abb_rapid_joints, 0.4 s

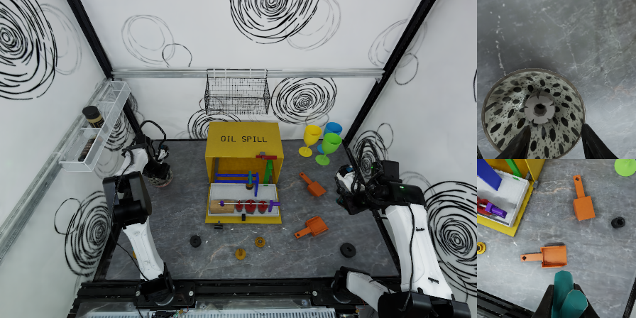R joints -13 64 68 -70 -15 -30, 244 -313 230, 43 16 -89, 35 -94 0, 21. L joints 15 123 99 -52 9 26, 464 397 79, 28 -10 -96, -24 -97 3, 52. Camera -119 63 901, 64 -2 -77, -1 -100 1
T_ROB_R: MoveAbsJ [-13.2,63.8,67.9,-70.4,-14.5,-30.1], vmax, fine, tool0;
T_ROB_R: g_MoveTo 20.9;
T_ROB_L: MoveAbsJ [14.7,122.9,99.0,-51.9,9.4,26.4], vmax, fine, tool0;
T_ROB_L: g_MoveTo 51.8;

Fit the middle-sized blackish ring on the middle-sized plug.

T_ROB_R: g_MoveTo 8.7;
T_ROB_L: MoveAbsJ [7.8,113.6,90.3,-53.5,6.9,18.3], vmax, fine, tool0;
T_ROB_L: g_MoveTo 57.3;
